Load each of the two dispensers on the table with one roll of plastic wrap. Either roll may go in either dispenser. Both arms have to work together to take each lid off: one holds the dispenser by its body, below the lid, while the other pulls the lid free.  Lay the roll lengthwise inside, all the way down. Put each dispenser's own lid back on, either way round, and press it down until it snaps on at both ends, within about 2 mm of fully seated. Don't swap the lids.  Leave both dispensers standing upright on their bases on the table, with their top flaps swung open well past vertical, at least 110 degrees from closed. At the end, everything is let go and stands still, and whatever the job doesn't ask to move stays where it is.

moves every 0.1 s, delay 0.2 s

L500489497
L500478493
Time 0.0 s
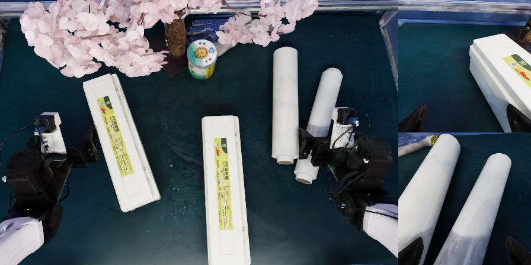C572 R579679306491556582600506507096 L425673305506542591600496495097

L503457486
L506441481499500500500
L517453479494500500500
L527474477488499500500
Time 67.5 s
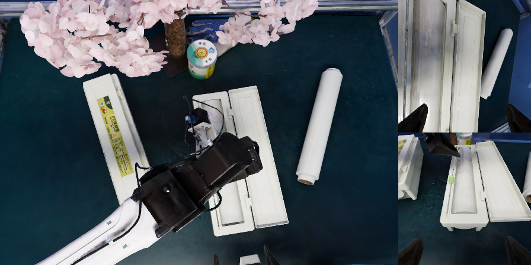C572 R523663235487547587599499515096 L519652283547575547579440517096

L459497495498497514500
L455501496497497515500
L447502497496497517500
L459499498498498514500
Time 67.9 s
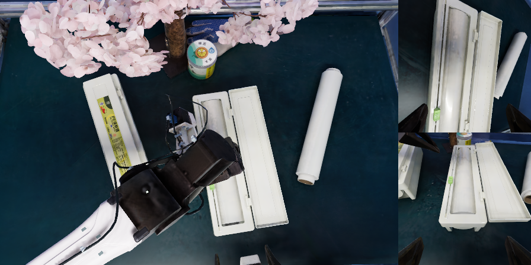C572 R523662235488547588599498515096 L508651282537581546584449521096

L459500498498498514500
L457504499498498515500
L449505501497497517500
L459502500498498514500
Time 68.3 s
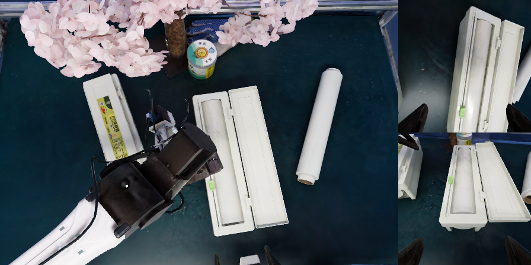C572 R523662235488547588599498515096 L497651282527586544588460525096

L460507500498499514500
L458512501497499515500
L451516504497498517500
L461513501497499514500
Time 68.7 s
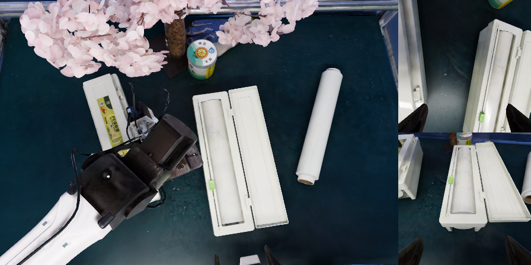C572 R523662235488547588599498515096 L486652283516589542591470529096

L462514501497499514500
L463514502497500514500
L460516503497499514500
L463516502497499514500
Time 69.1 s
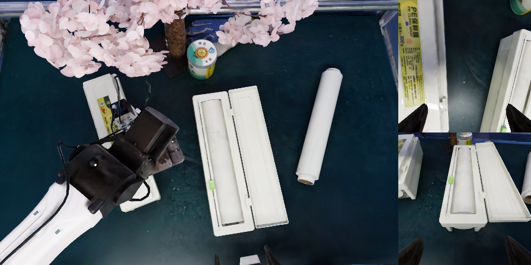C572 R523662235488547588599498515096 L475655286506592539592480532096

L474512499497500511500
L478511499497501510500
L479511499497500510500
L478513499497500510500
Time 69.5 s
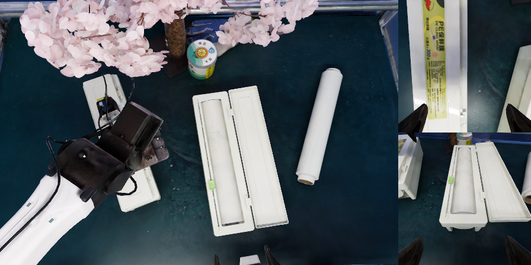C572 R523662235488547588599499515096 L467658288499592538593487534096

L480513498497500510500
L482513498497500509500
L484512498497500508500
L484512499497500508500
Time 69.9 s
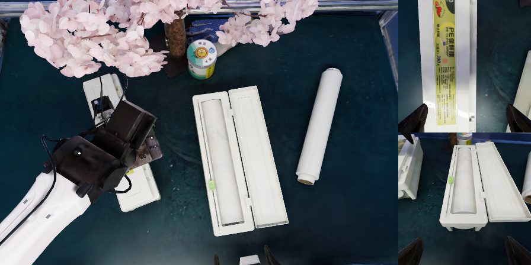C572 R523662235488547587599499515096 L463659288495593537593491534096

L485512499497499508500
L486512499497499508500
L488511498497500507500
L490511497497500507500
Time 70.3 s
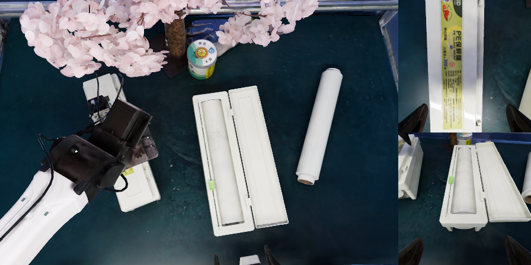C572 R523662235488547587599499515096 L461660289493593537593493535096

L491510497497500506500
L492510497498500506500
L492510497498500506500
L492509497498500506500
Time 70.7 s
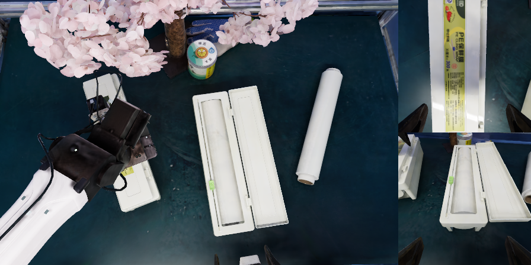C572 R523662235488547587599499515096 L460660289492593537594494535096

L494507498498500505500
L496504499498500504500
L497502498
hold
